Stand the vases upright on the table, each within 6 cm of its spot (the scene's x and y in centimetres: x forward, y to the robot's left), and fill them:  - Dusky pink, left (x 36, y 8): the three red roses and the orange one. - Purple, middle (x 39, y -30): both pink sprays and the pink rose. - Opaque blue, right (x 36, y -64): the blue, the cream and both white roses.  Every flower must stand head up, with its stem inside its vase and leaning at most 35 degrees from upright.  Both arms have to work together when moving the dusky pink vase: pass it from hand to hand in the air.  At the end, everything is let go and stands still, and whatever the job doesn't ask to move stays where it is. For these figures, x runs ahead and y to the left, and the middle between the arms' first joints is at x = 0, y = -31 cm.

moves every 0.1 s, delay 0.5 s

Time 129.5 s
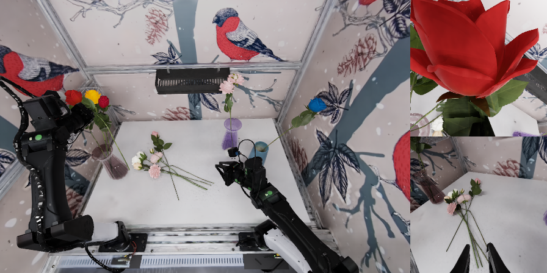C550 R509661345430533564572527565023 L383607376495537593581448526003

L511451489517506516498
L511453489516505515498
L510454489516504514498
L510454489516504514498
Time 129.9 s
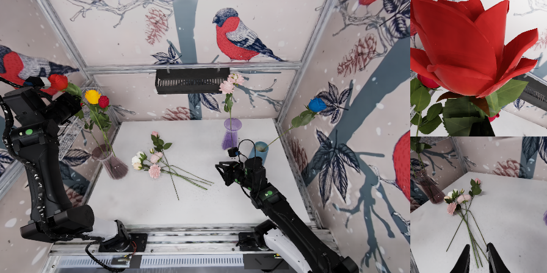C550 R509661345430533564572527565023 L376596381495523597589456515003

L509458489515504512498
L507465490512503509498
L505474491509501506498
L504481494507500504498
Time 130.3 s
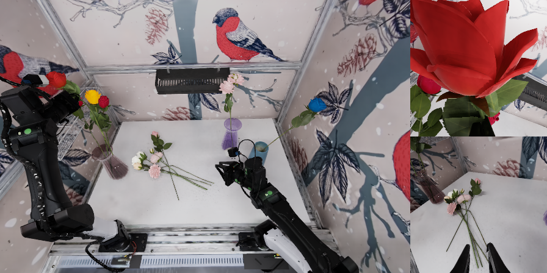C550 R509661345430533564572527565023 L375595381496520598590459512003

L502491497504500502498
hold
L498506504
L498509505497500498498
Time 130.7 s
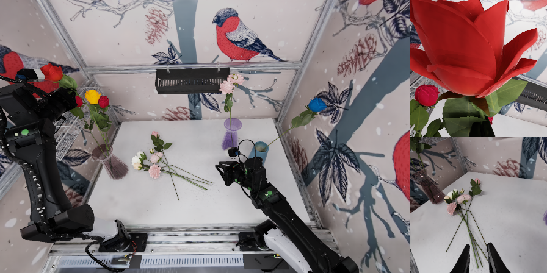C550 R509661345430533564572527565023 L377587380498511599594466506003

L498510505497500498498
L498509504497500498498
L498509504497500498498
L498508504497500498498
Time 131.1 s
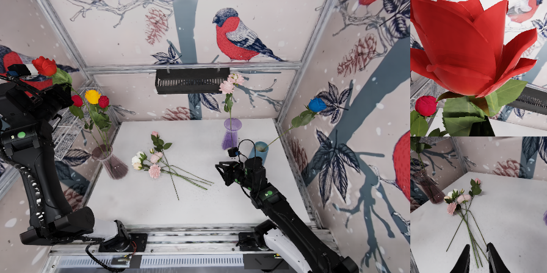C550 R509661345430533564572527565023 L378581377498504600595470503003

L498508504497500498498
L498508503497500498498
L499506502
L500503500
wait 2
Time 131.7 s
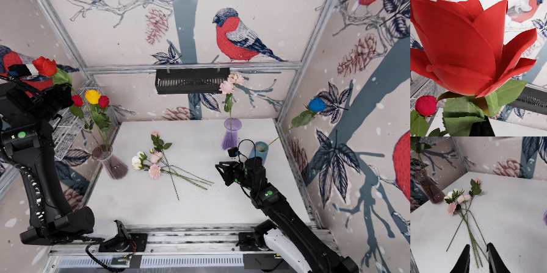C550 R509661345430533564572527565023 L378582378498504600595469503003

hold
hold
hold
L495500500502500502498
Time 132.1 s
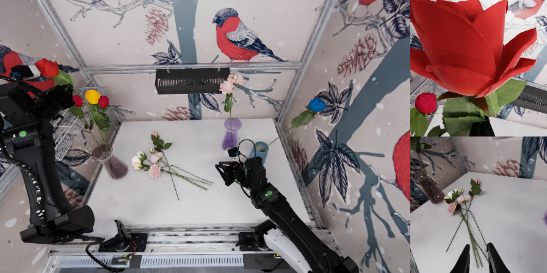C550 R509661345430533564572527565023 L378584379498507600595468504003

L489502501504501504498
L485509501505500505498
L486510498507500507498
L498510492509500509498
L507506487511500511498
L513508484512500513498
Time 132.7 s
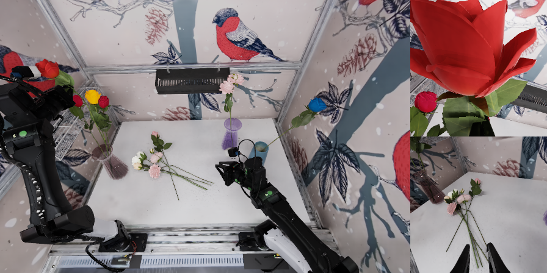C550 R509661345430533564572527565023 L377585379498508600594467504003

L514509484513500513498
L508517486511500511498
L503522489510500509498
L498526489510500508498
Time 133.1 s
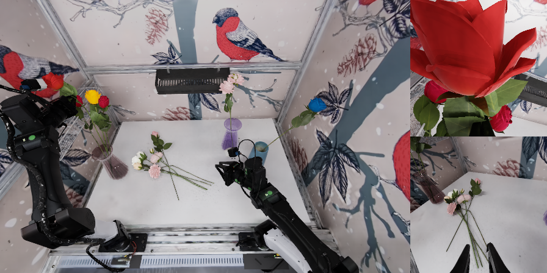C550 R509661345430533564572527565023 L371599381497512599594466507003

L498529487509501508498
L496528485509501508498
L497525485510501508498
L499521487509501508498
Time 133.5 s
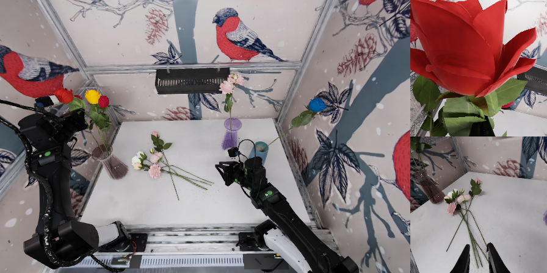C550 R509661345430533564572527565023 L374611377498509600595470505003

L499519488509501508498
L498515490507500507498
L497513491506500506498
L499501493506500506498
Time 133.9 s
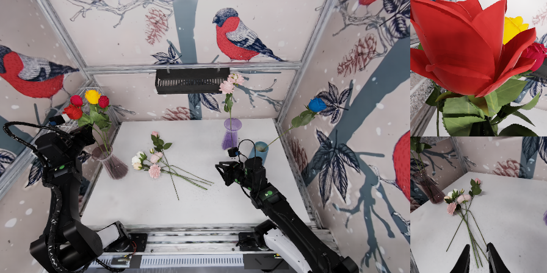C550 R509661345430533564572527565023 L373630374497510599595470505003

L500491495506500506498
L500492497504500505498
L500492497503500505498
L500492497503500505498
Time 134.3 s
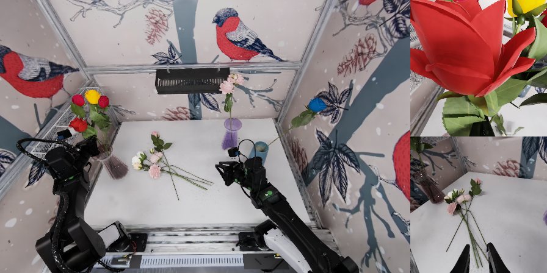C550 R509661345430533564572527565023 L371644371497510599595470506003

L500492497503500505499
L501493498503500504498
L501494498503500503498
L501496499
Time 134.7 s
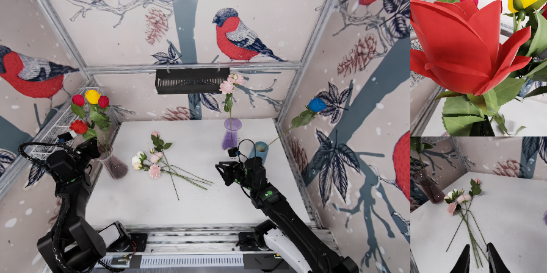C550 R509661345430533564572527565023 L371644370497507600596471505003

L500498500
hold
hold
hold
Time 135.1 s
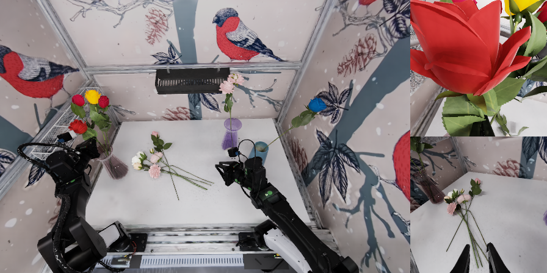C550 R509661345430533564572527565023 L371643369497506600596474504003

hold
R512501501497505497500 L500501500499500499528
R525502501495509494500 L500501499499500499529
R541494502495515491500 L501502499498501499521
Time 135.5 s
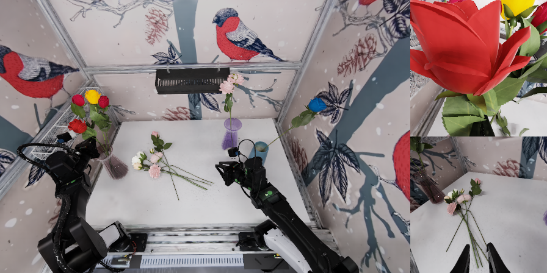C550 R509661345430533564572527565023 L371642369497504600597475504003

R552484504497519489500 L503504498498501498500
R559477504498522488500 L505504485497502498500
R562477504498523487500 L507504473496503497500
R558480503497522488500 L507504459496503496500
R552483502497520489500 L508505453495504496500
